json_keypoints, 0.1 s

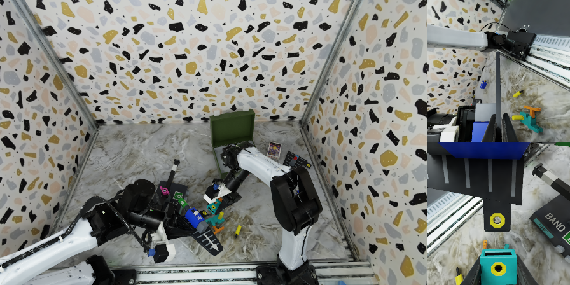R 197 -64 149, -52 57 -64, 75 66 -1, 34. L 92 9 231, -17 -89 -42, -40 45 -80, 5. Camera -119 -55 884, 64 -2 -77, -3 -100 0
{"right": {"points": [258.8, -132.7, 225.1, 176.6, -81.8, 149.1, 216.9, -46.0, 148.6]}, "left": {"points": [112.8, 116.5, 281.1, 87.2, 15.0, 221.0, 97.1, 3.8, 240.9]}}

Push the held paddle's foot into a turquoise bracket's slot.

{"right": {"points": [256.7, -131.6, 223.9, 187.3, -68.7, 148.3, 202.3, -55.5, 148.1]}, "left": {"points": [112.8, 116.4, 281.2, 88.2, 14.0, 223.0, 96.2, 4.9, 239.0]}}
